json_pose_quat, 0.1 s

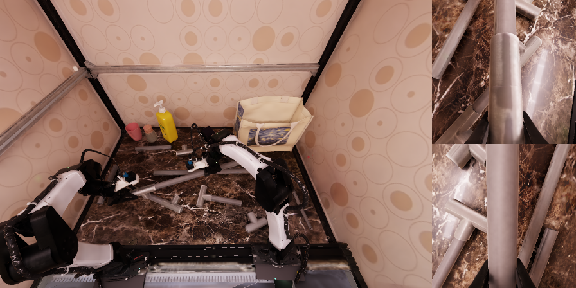R 329 -28 128, -5 34 -94, 96 27 5, 26. L 240 281 126, 11 -63 -77, -96 -27 8, 32. Camera -55 -51 795, 64 -4 -77, -6 -100 1
{"right": {"position": [0.329, -0.028, 0.128], "rotation": [0.124, -0.591, -0.788, -0.122], "gripper": 0.026}, "left": {"position": [0.240, 0.281, 0.126], "rotation": [0.233, 0.759, -0.556, 0.245], "gripper": 0.032}}

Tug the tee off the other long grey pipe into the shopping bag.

{"right": {"position": [0.339, -0.063, 0.121], "rotation": [0.105, -0.603, -0.784, -0.105], "gripper": 0.000}, "left": {"position": [0.240, 0.297, 0.118], "rotation": [0.218, 0.762, -0.561, 0.239], "gripper": 0.000}}
